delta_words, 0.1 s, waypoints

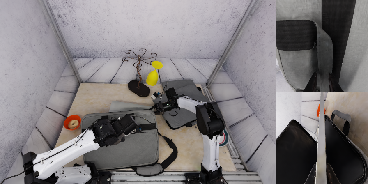R 82 742 487, -95 24 -22, 18 94 28, 13. L -95 649 332, -4 78 63, 8 63 -77, 17. Camera 876, 1 75 66, 100 -1 0

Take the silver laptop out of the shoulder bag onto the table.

R up 4 near 7 tipnear 3 ccw 2 tipleft 3 close 13 L right 1 up 2 away 2 tipaway 1 close 14
